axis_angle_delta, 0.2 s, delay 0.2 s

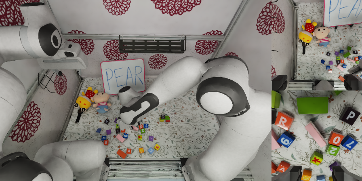R 232 58 97, -32 -21 -92, 51 -86 2, 41. L 331 374 466, 0 0 -100, 1 -100 0, 78. Camera -125 62 888, 64 -1 -77, 0 -100 0

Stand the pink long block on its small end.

right position: -2.7 7.4 -1.5; rotation: -0.32 0.54 0.78 16.5; gripper: 4.1
left position: 0.0 0.0 0.0; gripper: 7.8
